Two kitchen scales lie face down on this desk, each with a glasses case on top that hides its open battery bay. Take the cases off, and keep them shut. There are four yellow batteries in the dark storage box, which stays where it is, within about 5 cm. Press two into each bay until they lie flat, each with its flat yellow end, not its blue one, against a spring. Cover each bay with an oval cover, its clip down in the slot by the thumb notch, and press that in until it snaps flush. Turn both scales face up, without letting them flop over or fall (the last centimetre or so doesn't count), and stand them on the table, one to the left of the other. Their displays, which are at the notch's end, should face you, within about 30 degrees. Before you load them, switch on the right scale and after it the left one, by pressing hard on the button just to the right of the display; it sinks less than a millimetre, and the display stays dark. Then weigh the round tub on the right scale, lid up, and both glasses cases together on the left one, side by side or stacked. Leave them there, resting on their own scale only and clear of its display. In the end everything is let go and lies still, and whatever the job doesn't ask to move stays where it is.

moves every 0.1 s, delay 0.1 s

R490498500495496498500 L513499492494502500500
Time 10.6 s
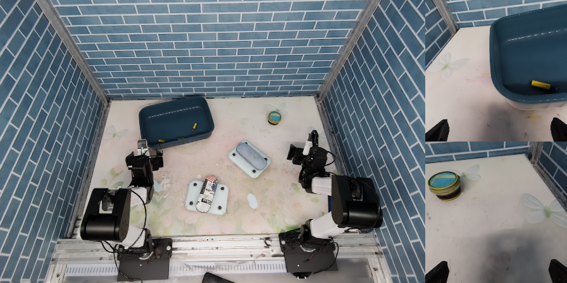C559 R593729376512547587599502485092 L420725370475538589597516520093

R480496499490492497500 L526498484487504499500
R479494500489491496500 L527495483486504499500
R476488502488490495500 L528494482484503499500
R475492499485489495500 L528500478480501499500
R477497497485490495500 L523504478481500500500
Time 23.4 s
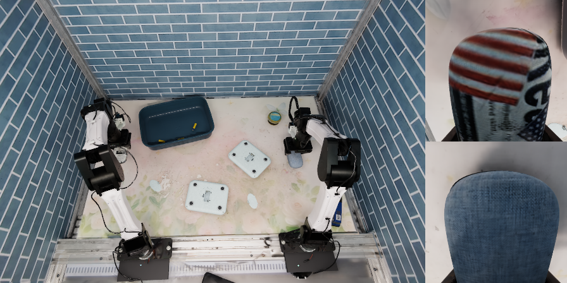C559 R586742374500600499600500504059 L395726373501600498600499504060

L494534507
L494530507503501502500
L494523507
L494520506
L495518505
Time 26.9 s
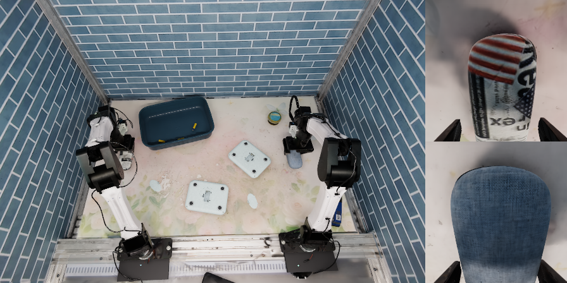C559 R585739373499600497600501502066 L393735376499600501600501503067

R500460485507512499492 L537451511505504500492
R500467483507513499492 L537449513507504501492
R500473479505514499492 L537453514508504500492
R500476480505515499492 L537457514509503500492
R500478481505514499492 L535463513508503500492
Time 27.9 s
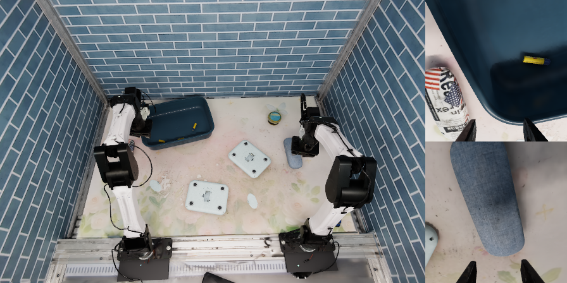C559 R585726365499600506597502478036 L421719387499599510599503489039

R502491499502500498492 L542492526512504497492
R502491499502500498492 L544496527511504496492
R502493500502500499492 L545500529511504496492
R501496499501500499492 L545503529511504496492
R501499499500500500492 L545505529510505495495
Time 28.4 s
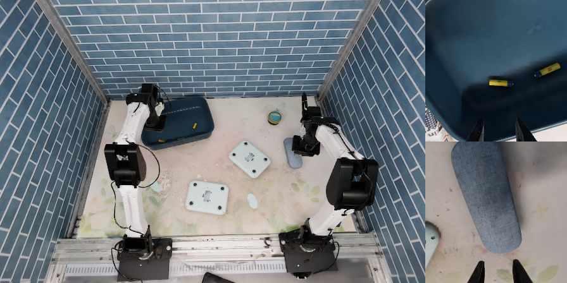C559 R586724365501600508597501477021 L436720395501598519598503483024

R500501499499500500492 L546504529511505495500
R500501500499500500492 L546503530511505495500
R500501500500500500493 L546503530511505495500
R500501501500500500495 L547502531511505495500
R500501501500500500495 L547502530511505495500
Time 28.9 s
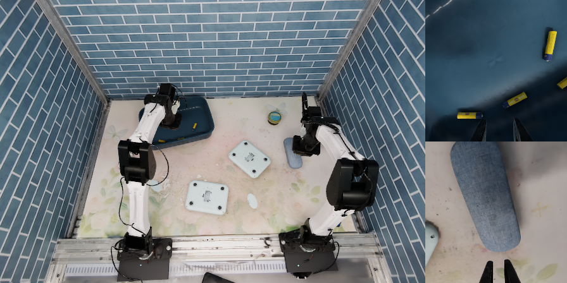C559 R586724364501600508597501477006 L452725403505596527597502476023

R500501501500500500495 L545503528510504495500
L542503525509504496500
L536503523509503496500
L530501520508503496500
L521503516506502497500
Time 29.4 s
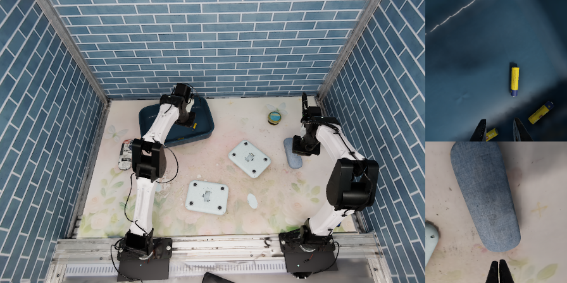C559 R586724364501600508597501477000 L466729410509594532595501470023

R500501500500500500506 L515503515505501497500
L512505513504501498500
L511505511503501498500
L511503510503501498500
L511502509503501498500
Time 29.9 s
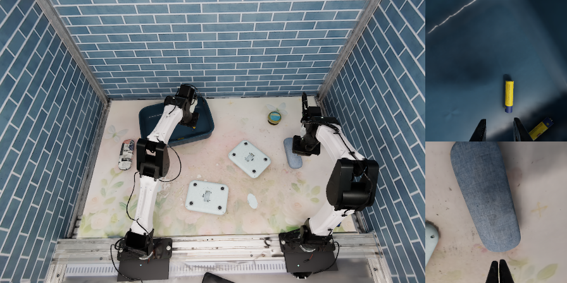C559 R586724364501600508597501477000 L467733413509594533595501470023

L511502508503501498500
L511503507502501498500
L511501506502501498500
L510498505503501498500
L509496503
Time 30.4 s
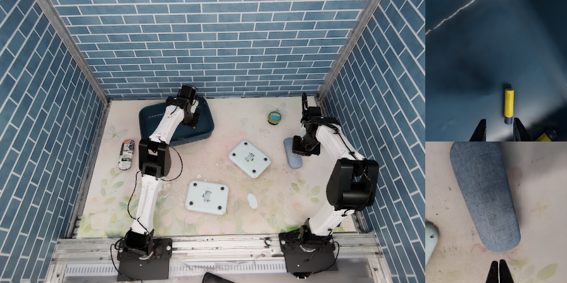C559 R586724364501600508597501477000 L468736414509594533595501470023

L508495503
L508495503
L508496503
L507496503
L506495502
L503494502
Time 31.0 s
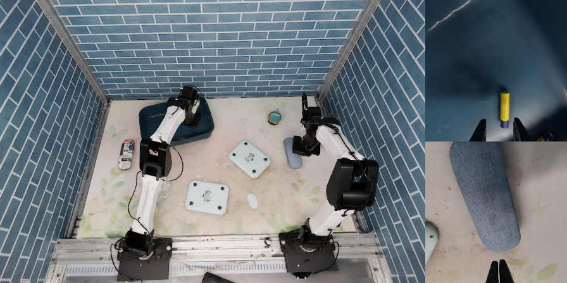C559 R586724364501600508597501477000 L470736414510594534595501469023

L501494502
L500495501
L500495500
L499495501
L499495501
L499495500
L500495500
L500495500
L500495500
L500496500
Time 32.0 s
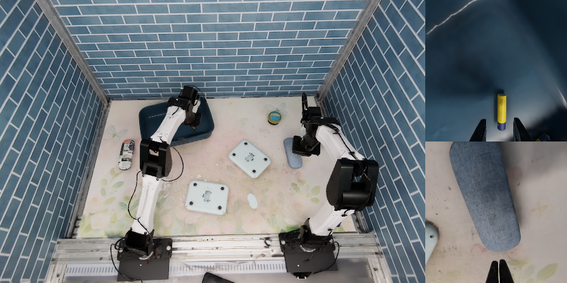C559 R586724364501600508597501477000 L471736415511593534595500469023

L500497500
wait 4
L501507501
L502514502499501501500
L503520503
L504525505
L504529505
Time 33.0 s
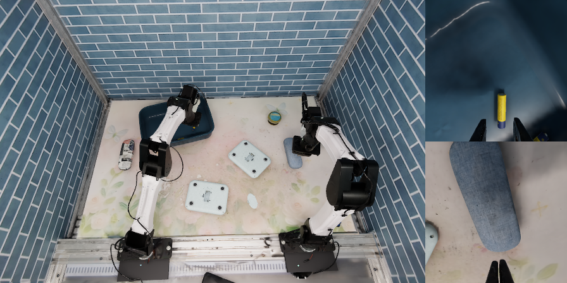C559 R586724364501600508597501477000 L471734415511593536595501469023

L504532504
L503534503497502501500
L502535501497502501500
L502533499496502502500
L501530499497501502500
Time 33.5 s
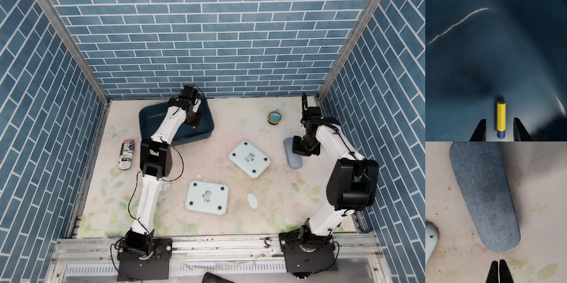C559 R586724364501600508597501477000 L471736417512592537595500469023

L501528499497501502500
L501528499497501502500
L501527498496501502494
L501527498496501502494
L501524498496501502489
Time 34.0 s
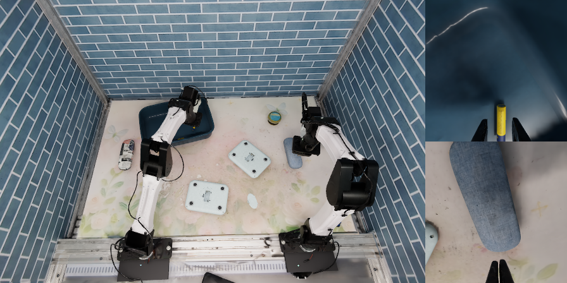C559 R586724364501600508597501477000 L472739417512593536595500469018

L500515499498501501490
L500502501500501500492
L500500500500500500495
L500500500500500500495
L499500500500500500495
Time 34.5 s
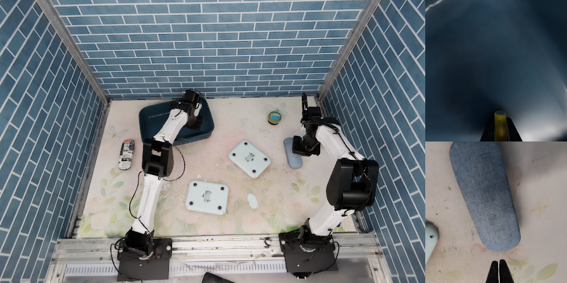C559 R586724364501600508597501477000 L472743416511593534595500468009

L499500500500500500504
L499499501
L500499501501501500500
L499499501
L499499501
hold
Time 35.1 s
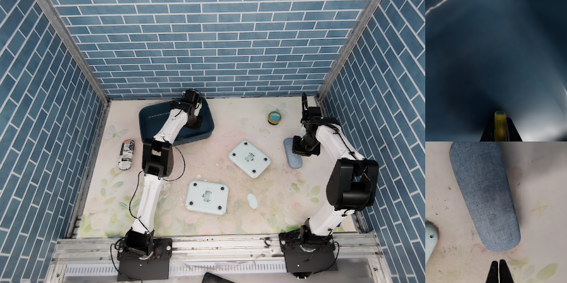C559 R586724364501600508597501477000 L472743417511593535595500468009

hold
L499487497
L498476495
L506459488502502499500
L513442482504503499500
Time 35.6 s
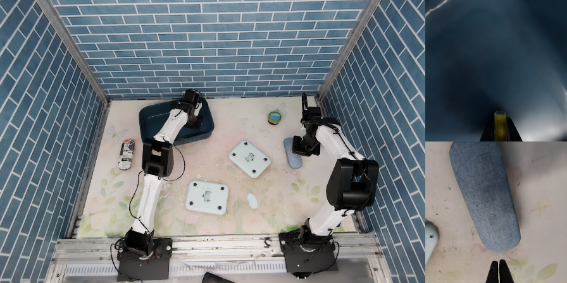C559 R586724364501600508597501477000 L472743416511594534595501467009

L525427477507505497500
L523433485508504497500
L527435484508505497500
L528448479506505497500
L533453473505506497500
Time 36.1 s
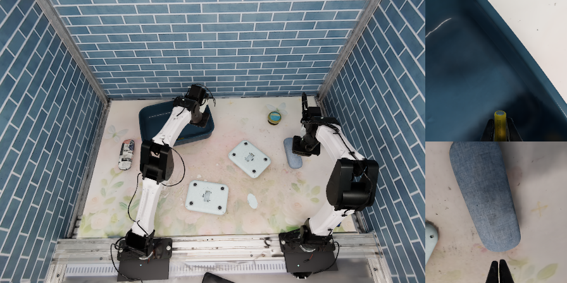C559 R586724364501600508597501477000 L482726409516591538592501460009

L535459471506506497500
L539463472507506496500
L532470478507504495500
L530479483507503495500
L531484485508503494500
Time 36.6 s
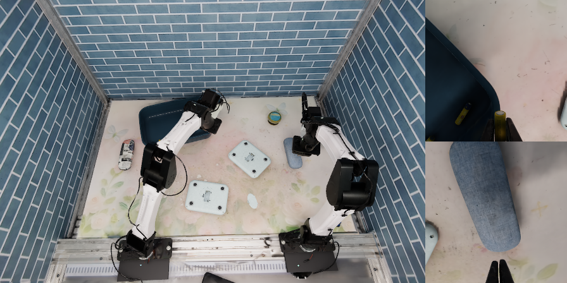C559 R586724364501600508597501477000 L497721396521591537586501449009

L532486485508503494500
L535486485508504493500
L540484485509504493500
L540484485509504492500
L539485484509504492500
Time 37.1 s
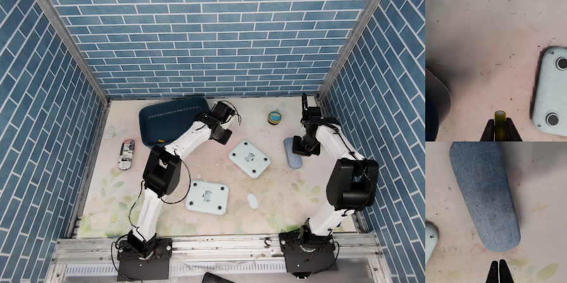C559 R586724364501600508597501477000 L510728386526590536581500441009

L538485485509503492500
L538484486509503492500
L539484486509503492500
L539485486509503492500
L537486487508503492500
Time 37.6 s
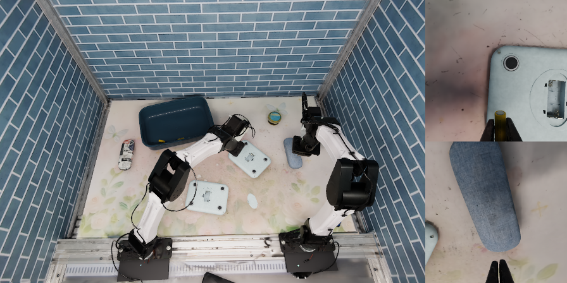C559 R586724364501600508597501477000 L524733376533587536575500433009

L527484494507501493500
L523487497506500494500
L520491498505500494500
L519496498504499495500
L517500498504499496500
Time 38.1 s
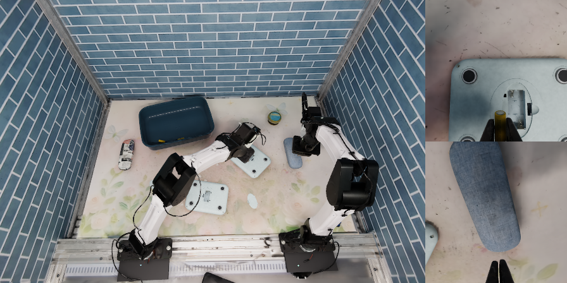C559 R586724364501600508597501477000 L533733372539584539571500429009

L515500499503499497500
L511505501502499498500
L506508504501498499500
L504509506501497499500
L504508506501497498500
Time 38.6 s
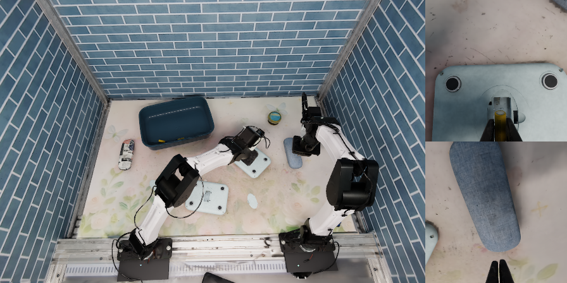C559 R586724364501600508597501477000 L537735370540583539569500428009

L505507507501497498500
L505507506501497498500
L504505506501497498500
L503502506501497498500
L503499505501497498500
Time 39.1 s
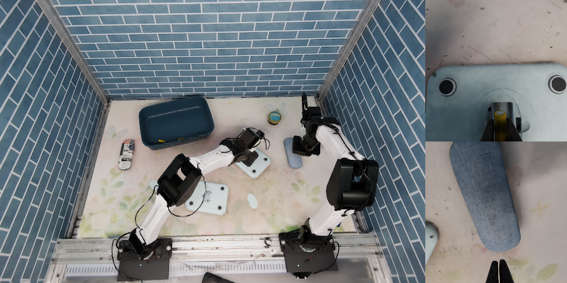C559 R586724364501600508597501477000 L538738371541582540569500428009

L502499505501497499500
L502499504501497499500
L501499505501497499500
L502499504
L502498503
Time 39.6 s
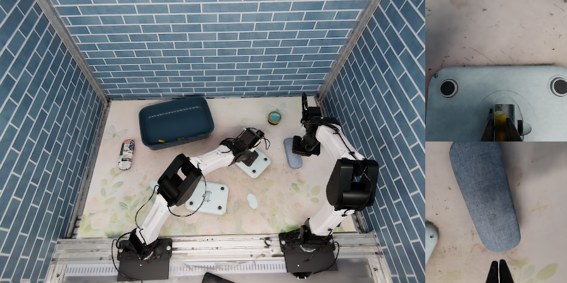C559 R586724364501600508597501477000 L537738372540582541571501429009

L502497503
L502496502
L502496501
L502496501
L502496501
L502497501
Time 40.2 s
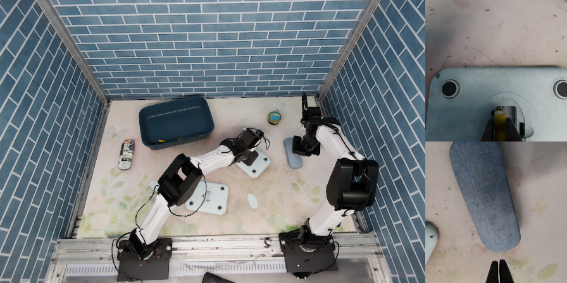C559 R586724364501600508597501477000 L538738372540582541571501430009

L501498500
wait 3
L500503499
L500506498499501500500
L500509497
L500513496
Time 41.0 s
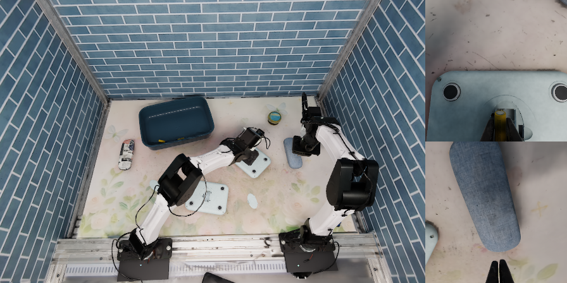C559 R586724364501600508597501477000 L538737373541581542571500430009

L499513496
L498513495
L497513494498502502500
L497512494498502502500
L497512494498502502500
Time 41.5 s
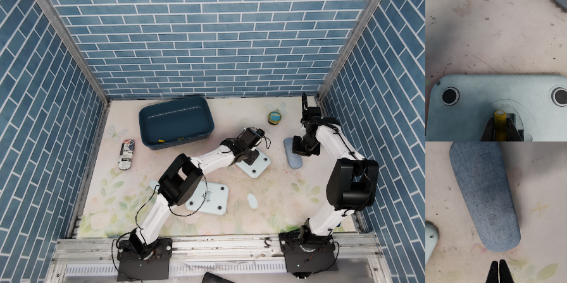C559 R586724364501600508597501477000 L539738373542580543571500430009

L497510495498501502500
L498506497
L497503498
L496501498
L494499499
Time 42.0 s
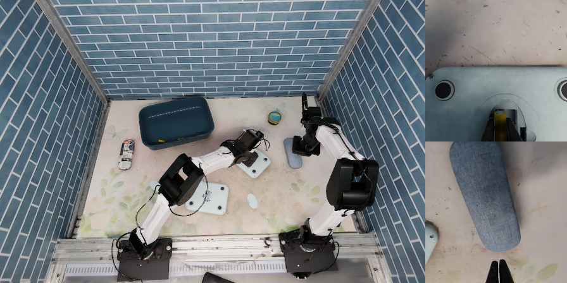C559 R586724364501600508597501477000 L538741372540582542571500430009

L493499499
L493499498
L494499497
L494499497
L494500497
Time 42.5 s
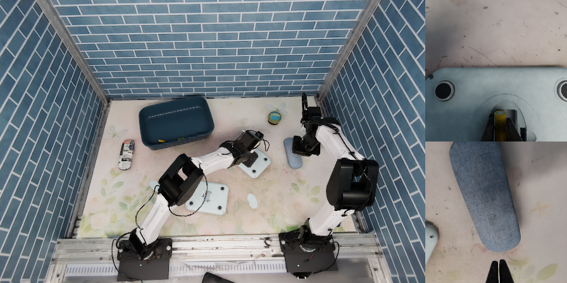C559 R586724364501600508597501477000 L538741372541581542571501430009

L495500496
L495500496
L495499497
L495499497
L495500497
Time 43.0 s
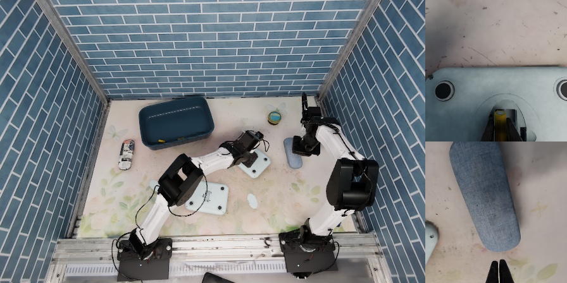C559 R586724364501600508597501477000 L538741372542581542570501429009

L496500497
L496500499
L498500500
hold
hold
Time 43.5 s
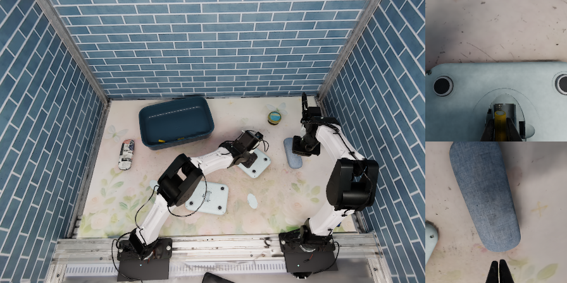C559 R586724364501600508597501477000 L537741371541582541570500429009

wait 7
L499499501500499500514
L500499501500499500509
L500499501500499500505
L501499503
L501499502
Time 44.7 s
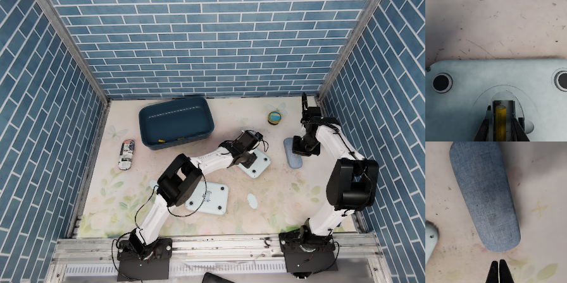C559 R586724364501600508597501477000 L537741370541582540570500428018

L501499502
L501499502
L501499502
L501499502
L501492502
L501484502
L493472502501501500500
L487460503501503500500
L485453505502503499500
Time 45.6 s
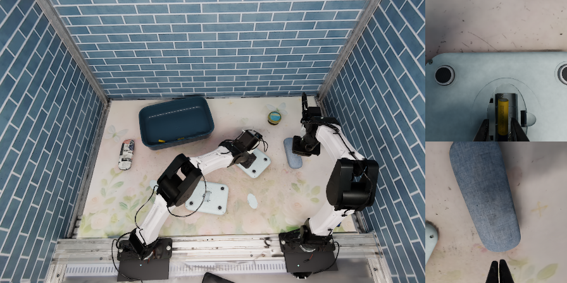C559 R586724364501600508597501477000 L533740369536586537571501429018

L480450511503505500500
L479452514504508501500
L476457514503510502500
L473461513502511503500
L472461511502512504500
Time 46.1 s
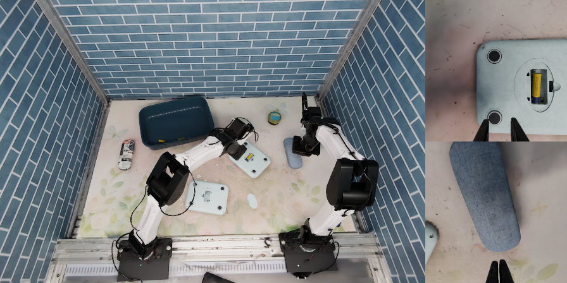C559 R586724364501600508597501477000 L519729374529589535570505429018

L474460510502513504500
R485501503499501500500 L474461510502514503500
R470502505498502501500 L473464511502514502500
R460503507498503501500 L472467510502514502500
R457503509498505501500 L471471511502514502500
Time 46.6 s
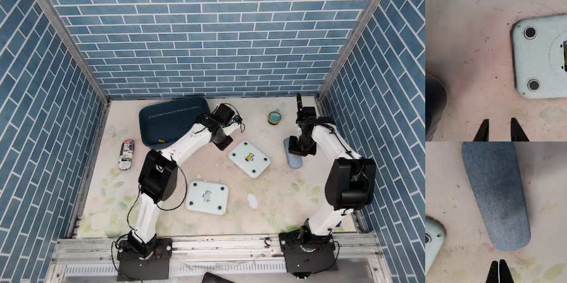C559 R578725365501600506598501479000 L503721380523593530563509423018

R459501509498507501500 L471472511502514501500
R460500509498507501500 L472474512502514500500
R460500508497507501500 L471477513502515499500
R460501507497508501500 L471480513502515498500
R460502507497508501500 L472484513502515498500
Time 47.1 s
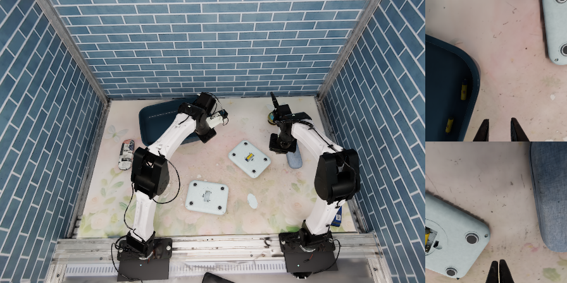C559 R560726369499600505597502475000 L486716384519595525555510417018

R459502506497508501500 L472487514502516498500
R459502505496507501500 L473489515502516498500
R459502505496507501500 L473493516502516498500
R462504504496507501500 L472500516500516499500
R466507502496507501500 L472507515498516500500
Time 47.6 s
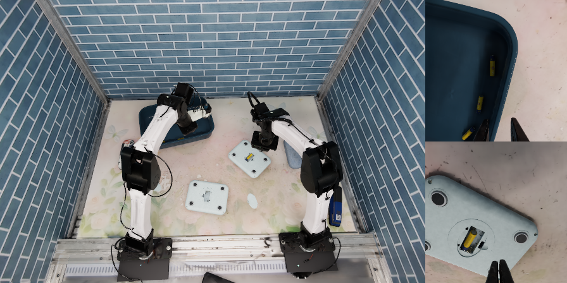C559 R543728372499600503596502471000 L468711390519595523547512412018

R471508501496506501500 L474509514498515500500
R481516500496505500500 L475515513496515499500
R489523500497504500500 L476520512495514499500
R496521499497503500500 L486518510496513498500
R498515500 L497529504495510498500
